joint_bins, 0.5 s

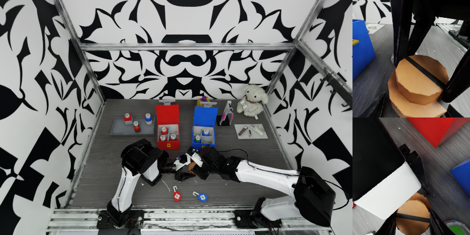R joints 51 79 42 -18 0 -1, 217 -36 80, 37 45 -81, 79 -61 2, 41. L joints -36 125 29 80 48 10, 226 -25 24, 4 -98 -21, -100 -5 4, 63. Camera -128 72 892, 63 -1 -78, -1 -100 1

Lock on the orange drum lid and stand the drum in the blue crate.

128 128 128 129 130 131 85 135 122 121 126 135 132 181
